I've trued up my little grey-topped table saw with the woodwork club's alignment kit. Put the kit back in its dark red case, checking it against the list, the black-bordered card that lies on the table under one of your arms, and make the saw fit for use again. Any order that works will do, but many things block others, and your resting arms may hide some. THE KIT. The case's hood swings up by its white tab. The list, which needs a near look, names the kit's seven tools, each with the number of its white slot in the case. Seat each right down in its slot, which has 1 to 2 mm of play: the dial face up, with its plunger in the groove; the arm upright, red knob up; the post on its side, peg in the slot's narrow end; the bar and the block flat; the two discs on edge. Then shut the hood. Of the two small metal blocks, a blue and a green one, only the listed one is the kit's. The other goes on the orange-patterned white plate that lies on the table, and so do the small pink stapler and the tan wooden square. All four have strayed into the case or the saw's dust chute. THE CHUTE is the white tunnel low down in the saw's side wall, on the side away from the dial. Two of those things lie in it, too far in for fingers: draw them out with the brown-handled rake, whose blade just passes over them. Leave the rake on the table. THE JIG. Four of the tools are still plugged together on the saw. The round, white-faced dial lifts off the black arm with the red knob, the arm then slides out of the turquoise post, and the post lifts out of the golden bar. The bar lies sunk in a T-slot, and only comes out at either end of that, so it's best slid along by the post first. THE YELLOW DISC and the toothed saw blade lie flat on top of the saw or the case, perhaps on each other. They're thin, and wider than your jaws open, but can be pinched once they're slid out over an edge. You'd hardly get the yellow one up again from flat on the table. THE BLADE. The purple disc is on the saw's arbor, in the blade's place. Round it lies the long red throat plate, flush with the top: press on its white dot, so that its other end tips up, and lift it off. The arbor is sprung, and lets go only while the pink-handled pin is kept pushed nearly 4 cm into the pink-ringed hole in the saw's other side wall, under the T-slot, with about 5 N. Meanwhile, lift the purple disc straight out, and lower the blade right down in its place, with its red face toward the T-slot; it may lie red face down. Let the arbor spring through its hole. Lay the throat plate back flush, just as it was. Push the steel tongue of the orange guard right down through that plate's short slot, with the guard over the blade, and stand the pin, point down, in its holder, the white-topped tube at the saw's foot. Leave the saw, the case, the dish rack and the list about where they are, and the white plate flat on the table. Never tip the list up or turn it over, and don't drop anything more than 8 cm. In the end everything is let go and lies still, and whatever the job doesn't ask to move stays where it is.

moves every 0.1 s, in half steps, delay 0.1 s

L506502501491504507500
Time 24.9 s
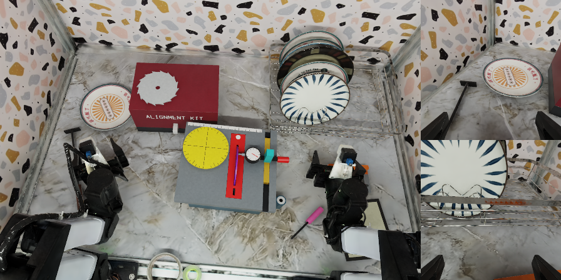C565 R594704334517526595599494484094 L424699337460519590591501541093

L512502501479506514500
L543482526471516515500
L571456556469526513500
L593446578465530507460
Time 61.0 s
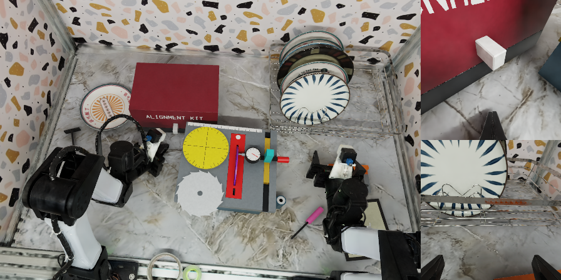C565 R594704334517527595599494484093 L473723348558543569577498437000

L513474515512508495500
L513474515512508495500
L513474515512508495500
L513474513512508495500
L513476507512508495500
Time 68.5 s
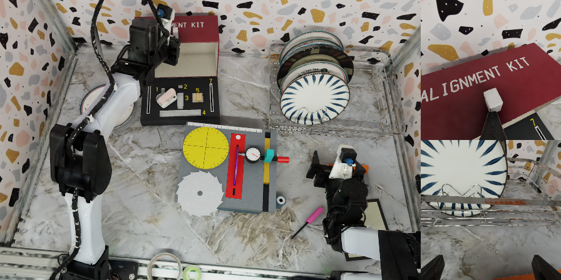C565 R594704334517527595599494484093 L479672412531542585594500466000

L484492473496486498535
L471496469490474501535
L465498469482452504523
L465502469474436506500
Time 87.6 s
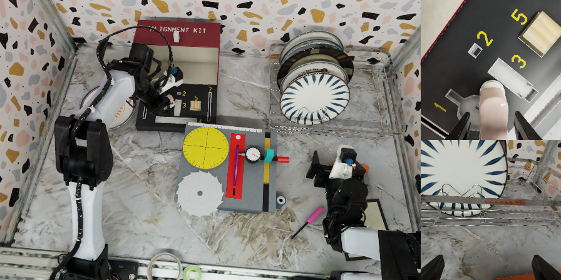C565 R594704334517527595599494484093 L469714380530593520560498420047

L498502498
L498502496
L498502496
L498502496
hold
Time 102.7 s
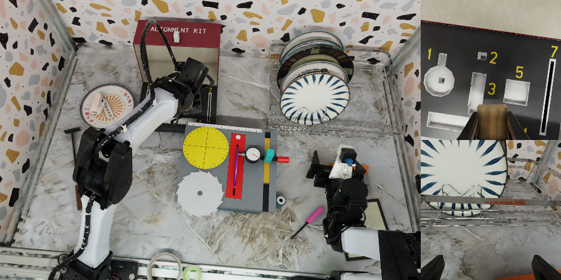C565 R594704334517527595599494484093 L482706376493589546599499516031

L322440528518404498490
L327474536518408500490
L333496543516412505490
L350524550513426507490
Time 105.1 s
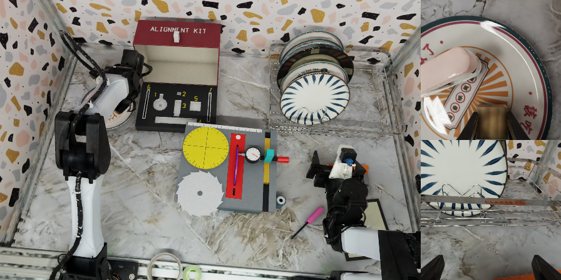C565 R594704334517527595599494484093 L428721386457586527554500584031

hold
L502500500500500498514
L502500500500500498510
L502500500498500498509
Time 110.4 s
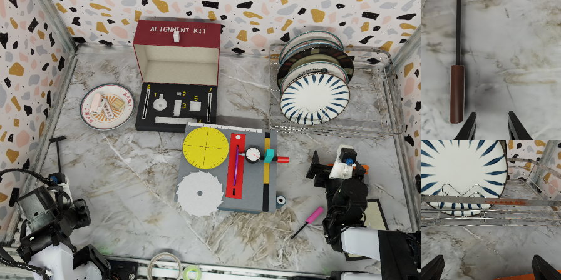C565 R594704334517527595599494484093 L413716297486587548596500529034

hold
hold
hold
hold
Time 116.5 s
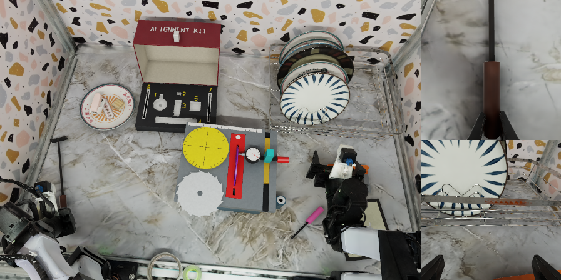C565 R594704334517527595599494484093 L403721292488588546596498528016

L529428509497548506490
L536422521497572512490
L543422530496596518490
L547428536494608521490
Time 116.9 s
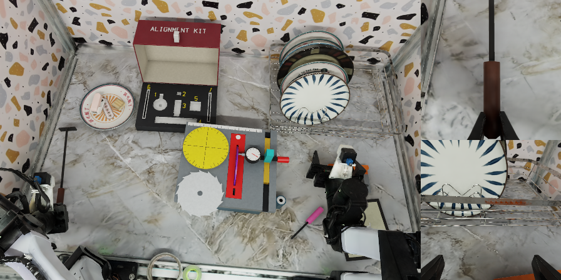C565 R594704334517527595599494484093 L405708295492587548600506506016

L547444534492612519490
L545454532490612519490
L541466528488612517490
L541474528488612517490
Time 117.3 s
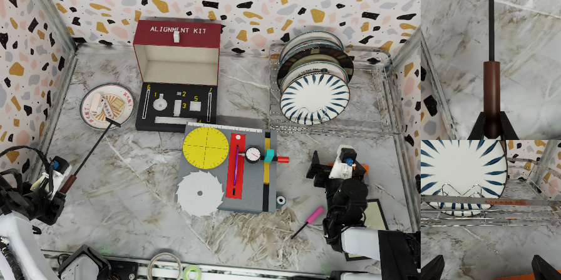C565 R594704334517527595599494484093 L409698302508590543587515453016

L539488527483610514490
L538496525481608512490
L534508521479598510490
L532516515477588508490
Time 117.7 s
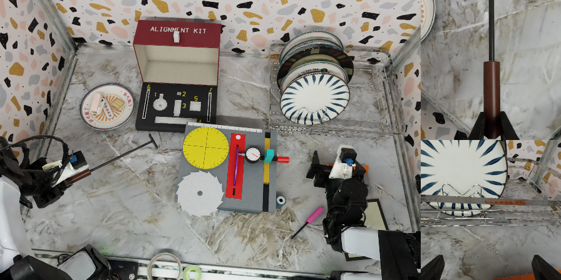C565 R594704334517527595599494484093 L414695310522593529548516414017

L531520507477574508490
L529522505478564506490
L534528501478556504490
L538530501476550502490
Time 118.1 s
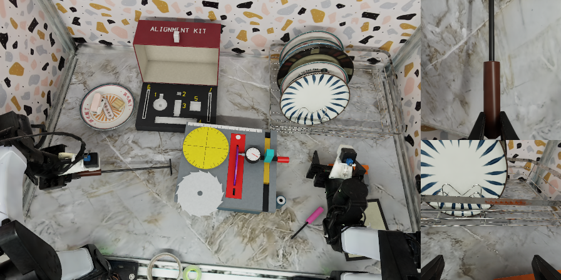C565 R594704334517527595599494484093 L419698316525596513512511401017

L543528492478538500490
L543524486480526498490
L528514479484512497490
L516510478486506497490
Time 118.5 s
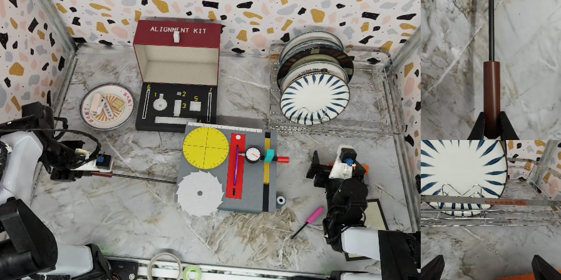C565 R594704334517527595599494484093 L425702318526597503492505400017

L508508477488502497490
L506506477488502497490
L506506477488500497490
L506506477488500497490
L506506477488500499490
L504506482490502499490
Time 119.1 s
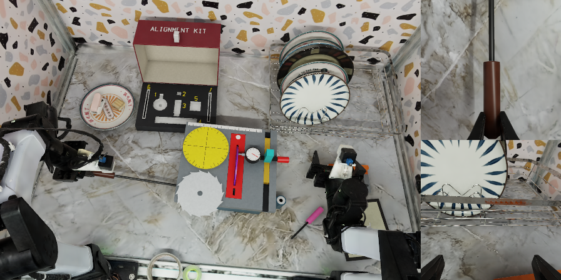C565 R594704334517527595599494484093 L426702318527596501491503400017

L503504486494502499490
L503504490
L501502494
L502502496
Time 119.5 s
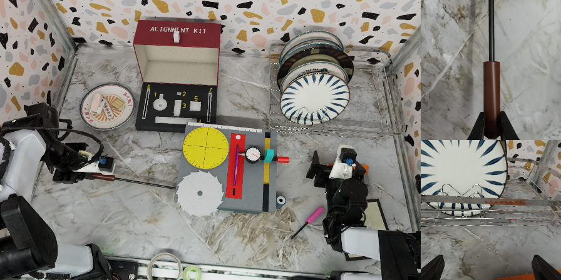C565 R594704334517527595599494484093 L426702316527596498490500400017

hold
hold
hold
hold
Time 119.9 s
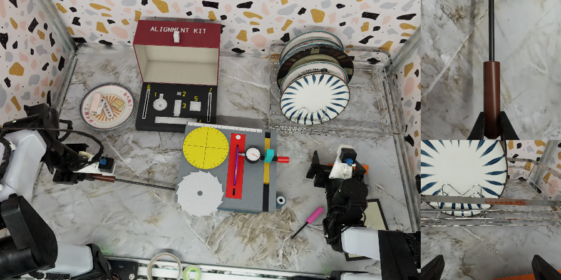C565 R594704334517527595599494484093 L426703315527596497490499400017

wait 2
L505506506502498498490
L511514509504498496490
L515520509503498494490
L519522512505498491490
L519520514505498489490
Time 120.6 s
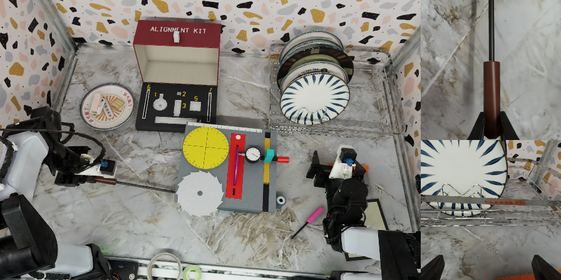C565 R594704334517527595599494484093 L427705314528596495489498401017

L522520516505498488490
L522518516505498486490
L521518514505498486490
L521518514505498486490
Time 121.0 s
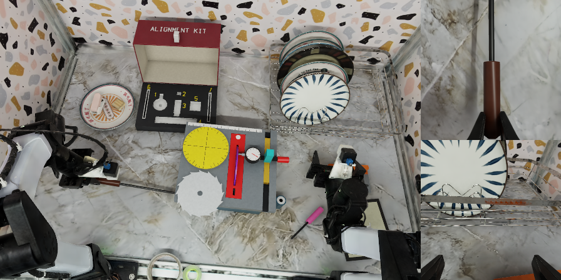C565 R594704334517527595599494484093 L429708314531595495489498401017

L521518514505498486490
L522518516505498486490
L523518514505498486490
L523518510503498486490
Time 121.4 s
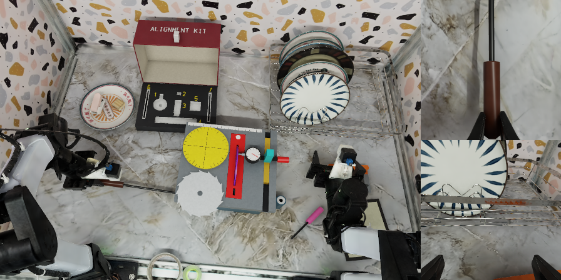C565 R594704334517527595599494484093 L431711314535594495490498401017

L521518506501498488490
L517512508501498490490
L515506509503498492490
L513502509503498492490
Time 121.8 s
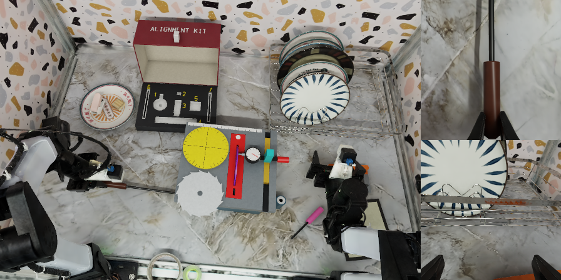C565 R594704334517527595599494484093 L432713313537593494490498401017

L511500509503498492490
L511498509503498494490
L511498509503498494490
L509500509501500494490
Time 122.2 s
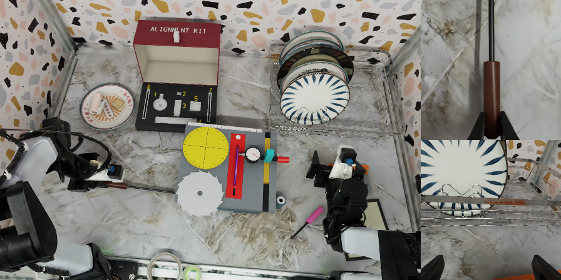C565 R594704334517527595599494484093 L433714314539592494490498401017

L507500507
L502500504
L500498504
L498496504
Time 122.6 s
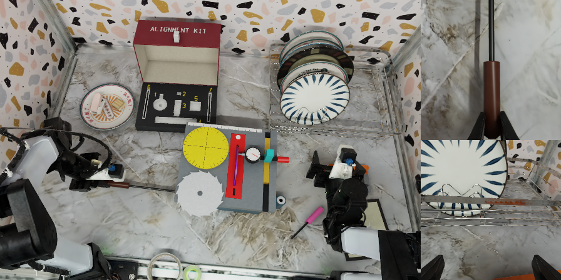C565 R594704334517527595599494484093 L434714314541591494490498400017

L498496504
L498496504
L498496504
L498496504
L498496504
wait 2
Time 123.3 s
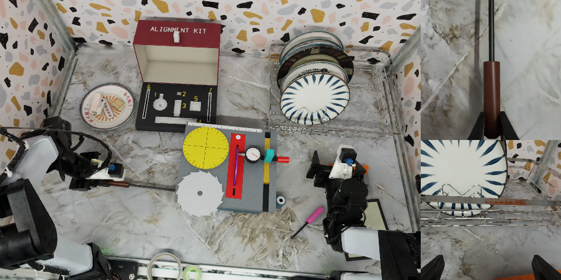C565 R594704334517527595599494484093 L434714315541591495490499400017

hold
L506502499502500496490
L514504501501500490490
L516508499501500488490
L516514495497500488490
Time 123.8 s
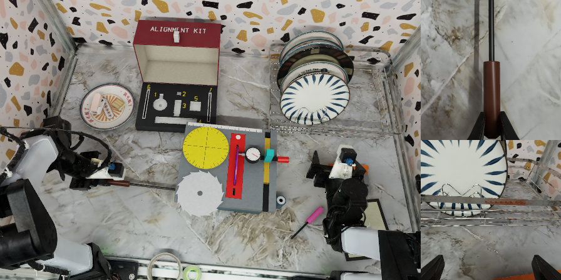C565 R594704334517527595599494484093 L435713315542590496490500400017

L511514493497500492490
L509512491497500494490
L507510491
L507510491
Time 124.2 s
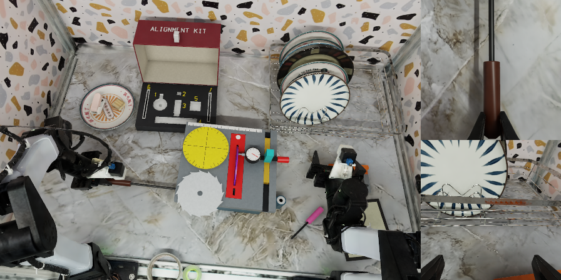C565 R594704334517527595599494484093 L435714315544590495490500400017

L507510491
L507510491
L505508491
L504504496
hold
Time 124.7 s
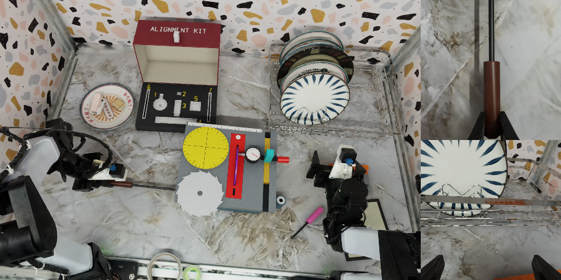C565 R594704334517527595599494484093 L436715314546589495490499400017

hold
hold
L512502501500496498490
L525504506500494496490
L535506505500494496490
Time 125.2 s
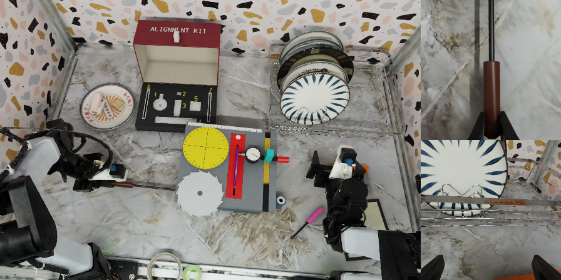C565 R594704334517527595599494484093 L437715314546588495490499400017

L537504505502494496490
L535502505502494498490
L535500505502494498490
L535496509504494500490
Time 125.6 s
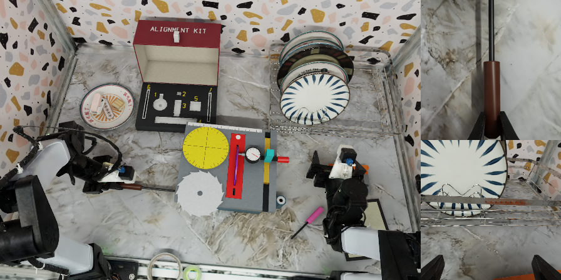C565 R594704334517527595599494484093 L443717313549587493489498401016

L535494509506492497490
L533494509506492497490
L533496509506492497490
L535496511506492497490
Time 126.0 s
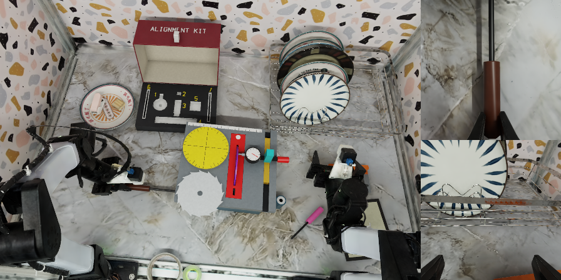C565 R594704334517527595599494484093 L449718313550586493490498401017

L535496511506492497490
L535494511506492497490
L535494513506492499490
L535494511506494499490
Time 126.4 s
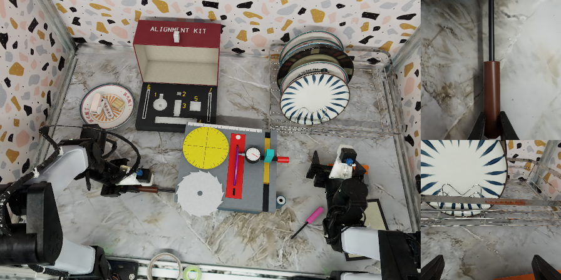C565 R594704334517527595599494484093 L455720312551586492490497401017

L535494511506494499490
L533492507506496499490
L531492505506498499490
L519490506506498499490
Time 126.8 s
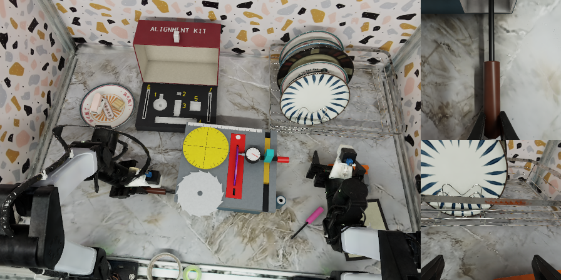C565 R594704334517527595599494484093 L460720311551586492489497401017

L511490507506498499490
L505490508
L503490508506498499490
L503490508506498499490
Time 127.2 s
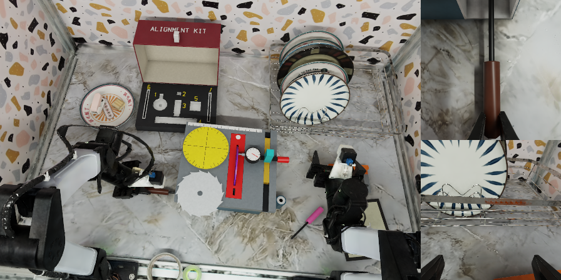C565 R594704334517527595599494484093 L462720311551586492489497401016

L503490508506498499490
L503490508
L501494508
L501498506
